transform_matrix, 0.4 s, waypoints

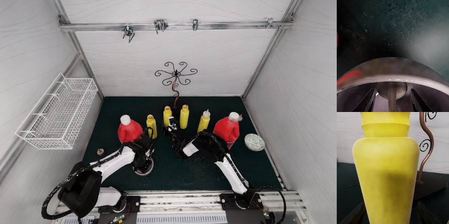R 458 52 85, 96 26 3, 27 -96 -2, 72. L 176 200 36, 6 -4 -100, -52 -85 0, 50. Camera -134 61 880, 64 -1 -76, -2 -100 0
right matrix: -0.020 0.265 0.964 0.458 -0.023 -0.964 0.265 0.052 1.000 -0.017 0.026 0.085; gripper: 0.072
left matrix: 0.852 -0.521 0.057 0.176 -0.519 -0.854 -0.040 0.200 0.069 0.004 -0.998 0.036; gripper: 0.050

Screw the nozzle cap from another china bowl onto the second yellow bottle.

right matrix: -0.004 0.265 0.964 0.460 -0.007 -0.964 0.265 0.054 1.000 -0.006 0.006 0.079
left matrix: 0.851 -0.520 0.065 0.178 -0.519 -0.854 -0.040 0.200 0.076 0.000 -0.997 0.031
